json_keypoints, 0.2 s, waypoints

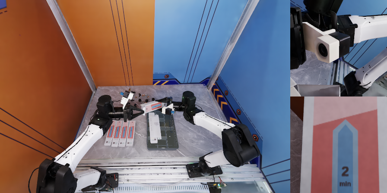R 328 -67 264, 30 95 -8, 55 -10 83, 48. L 236 32 335, -4 -100 -5, -83 0 56, 1. Camera -123 35 847, 67 -4 -74, -10 -99 -3
{"right": {"points": [293.0, -180.9, 274.3, 309.6, -63.3, 236.3, 347.2, -70.0, 292.4]}, "left": {"points": [241.1, 152.2, 341.4, 227.7, 32.5, 341.0, 245.2, 32.4, 329.0]}}

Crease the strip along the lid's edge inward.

{"right": {"points": [296.6, -175.5, 275.4, 311.7, -56.8, 246.4, 341.9, -62.3, 292.7]}, "left": {"points": [244.2, 150.0, 341.2, 224.4, 31.3, 344.7, 241.1, 29.9, 333.7]}}
